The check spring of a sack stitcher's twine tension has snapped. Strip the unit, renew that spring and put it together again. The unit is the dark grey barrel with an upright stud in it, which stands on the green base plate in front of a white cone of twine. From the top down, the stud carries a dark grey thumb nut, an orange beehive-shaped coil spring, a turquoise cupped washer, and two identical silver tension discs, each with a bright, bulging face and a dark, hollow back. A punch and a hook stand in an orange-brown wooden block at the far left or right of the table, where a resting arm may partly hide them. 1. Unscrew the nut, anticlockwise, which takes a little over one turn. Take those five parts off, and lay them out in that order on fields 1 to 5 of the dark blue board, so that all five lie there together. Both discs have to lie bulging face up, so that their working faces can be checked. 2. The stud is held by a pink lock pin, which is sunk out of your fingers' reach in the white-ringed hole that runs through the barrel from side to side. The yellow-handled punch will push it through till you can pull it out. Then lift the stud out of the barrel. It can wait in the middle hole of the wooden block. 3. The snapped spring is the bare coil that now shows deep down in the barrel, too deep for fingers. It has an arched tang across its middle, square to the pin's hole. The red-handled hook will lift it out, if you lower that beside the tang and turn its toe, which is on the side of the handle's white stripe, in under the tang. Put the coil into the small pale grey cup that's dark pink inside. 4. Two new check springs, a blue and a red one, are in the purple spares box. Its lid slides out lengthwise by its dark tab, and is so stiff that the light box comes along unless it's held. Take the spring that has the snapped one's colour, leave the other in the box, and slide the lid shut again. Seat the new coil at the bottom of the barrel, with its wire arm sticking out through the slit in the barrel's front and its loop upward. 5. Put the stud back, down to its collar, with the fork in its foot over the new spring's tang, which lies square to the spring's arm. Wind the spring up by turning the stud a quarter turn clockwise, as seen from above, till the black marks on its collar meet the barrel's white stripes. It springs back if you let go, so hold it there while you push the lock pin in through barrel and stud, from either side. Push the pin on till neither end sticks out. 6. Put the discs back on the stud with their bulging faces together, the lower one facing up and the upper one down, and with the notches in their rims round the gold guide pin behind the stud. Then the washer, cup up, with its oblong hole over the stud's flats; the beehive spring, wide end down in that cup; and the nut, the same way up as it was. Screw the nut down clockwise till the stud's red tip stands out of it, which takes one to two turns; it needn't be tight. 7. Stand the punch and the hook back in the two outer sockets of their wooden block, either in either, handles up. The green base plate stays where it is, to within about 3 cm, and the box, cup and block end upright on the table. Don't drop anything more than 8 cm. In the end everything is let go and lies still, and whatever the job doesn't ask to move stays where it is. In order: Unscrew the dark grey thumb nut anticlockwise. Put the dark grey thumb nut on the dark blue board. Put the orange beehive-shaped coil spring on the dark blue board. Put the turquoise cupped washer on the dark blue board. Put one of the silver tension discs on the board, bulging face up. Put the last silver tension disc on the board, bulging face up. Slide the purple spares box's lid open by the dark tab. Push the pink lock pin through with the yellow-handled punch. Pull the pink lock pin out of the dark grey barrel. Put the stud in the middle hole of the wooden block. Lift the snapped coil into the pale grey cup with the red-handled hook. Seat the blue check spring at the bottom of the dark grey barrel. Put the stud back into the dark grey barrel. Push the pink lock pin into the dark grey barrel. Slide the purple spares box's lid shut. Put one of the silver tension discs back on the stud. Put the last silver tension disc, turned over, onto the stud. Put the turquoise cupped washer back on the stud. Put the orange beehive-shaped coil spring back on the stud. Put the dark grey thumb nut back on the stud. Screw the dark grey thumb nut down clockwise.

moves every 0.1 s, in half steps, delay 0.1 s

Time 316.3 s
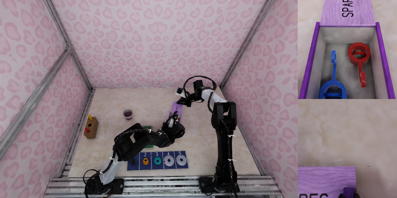C551 R555711410433570522531500595010 L542716367525558577595500469082

R507500503
R507500503
R507500503
R507500503
R504500501
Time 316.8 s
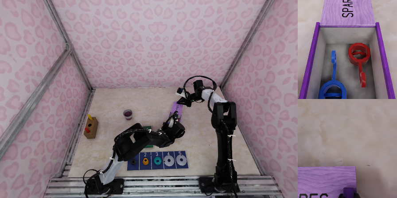C551 R555711410433571522531501595010 L542716367525558577595500469082

R502500502
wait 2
R502500502502500500527
R502500502502500500527
R500500502502500500520
R489498494 L495500505
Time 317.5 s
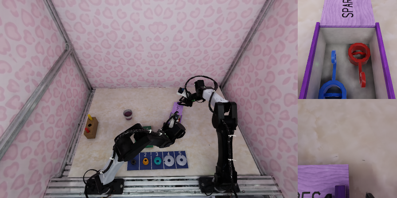C551 R559711412434571525534499594035 L543716366526558577595500468082

R480498492 L493500508
R482498492 L493500506
R489486488 L493500506
R499472484496496501500 L493500506
R507456486 L495500503
